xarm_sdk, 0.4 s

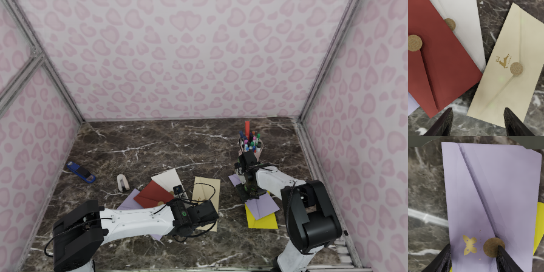R 307 -240 29, 17 -2 -98, 35 -93 8, 55. L 210 -2 65, 48 1 -88, 27 -95 14, 62. Camera -106 -57 917, 63 -1 -78, -2 -100 0
right.set_servo_cartesian([306.5, -239.8, 29.3, 175.3, -8.8, 21.5])
right.set_gripper_position(519)
left.set_servo_cartesian([210.2, -2.1, 64.8, 171.2, -27.2, 19.9])
left.set_gripper_position(578)

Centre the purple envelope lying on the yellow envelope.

right.set_servo_cartesian([289.5, -243.8, 18.2, 175.2, 8.7, 21.1])
right.set_gripper_position(500)
left.set_servo_cartesian([196.2, -66.1, 61.5, 169.5, -36.3, 0.3])
left.set_gripper_position(495)
